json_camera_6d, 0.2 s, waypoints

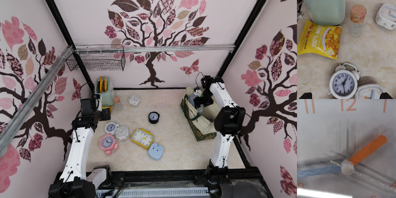R 375 56 907, 1 63 78, 97 -20 15, 68. L -278 84 767, -5 -6 100, 100 -7 5, 70. Camera 891, -1 -64 -77
{"right": {"position": [0.375, 0.056, 0.907], "rotation": [-0.247, -0.752, 0.611, 0.969, -0.197, 0.150], "gripper": 0.068}, "left": {"position": [-0.278, 0.084, 0.767], "rotation": [-0.065, -0.996, -0.067, 0.996, -0.069, 0.050], "gripper": 0.070}}

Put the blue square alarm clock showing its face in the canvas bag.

{"right": {"position": [0.375, 0.059, 0.912], "rotation": [-0.249, -0.754, 0.608, 0.968, -0.201, 0.147], "gripper": 0.042}, "left": {"position": [-0.277, 0.083, 0.766], "rotation": [-0.060, -0.996, -0.067, 0.997, -0.062, 0.036], "gripper": 0.070}}
